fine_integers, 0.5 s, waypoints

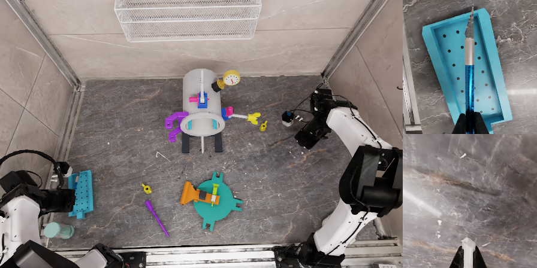R 384 -367 52, 4 -3 -100, 64 -76 5, 10. L 201 457 62, 25 -1 -97, -4 -100 0, 7. Camera 33 30 838, 45 -2 -89, -4 -100 0
38400,-36701,5214,29075,10634,359,1034,20064,45713,6224,31142,-665,3917,655

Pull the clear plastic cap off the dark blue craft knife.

37740,-36367,4560,29394,10762,-182,0,20051,45701,6220,31147,-676,3922,0
